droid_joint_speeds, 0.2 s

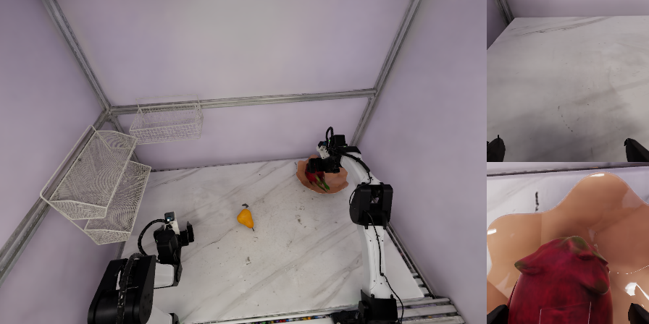R joints -8 146 135 -52 -15 -4, 602 -330 77, 48 19 -86, 7 -98 -19, 93. L joints 1 92 16 52 -7 3, 366 332 69, 90 15 -42, 12 -99 -8, 93. Camera -79 64 869, 70 -3 -72, -8 -100 -3

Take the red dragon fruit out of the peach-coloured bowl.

[0.01, 0.07, 0.03, 0.04, 0.01, -0.02, 0.00, 0.00, 0.00, 0.00, 0.00, 0.00, 0.00, 0.00]
